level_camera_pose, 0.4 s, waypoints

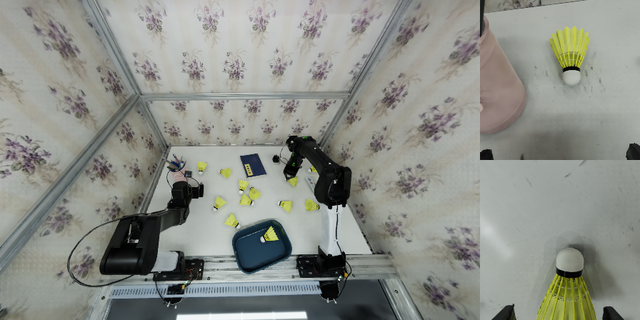R 290 713 500, 0 100 -2, 51 2 86, 57. L -255 713 433, -4 47 88, 100 9 -1, 89. Camera 791, 1 76 65, 100 -1 0
R573678375500600498551502586057 L436678358496547588600509499089

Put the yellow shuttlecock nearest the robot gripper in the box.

R574688377500600498555502583058
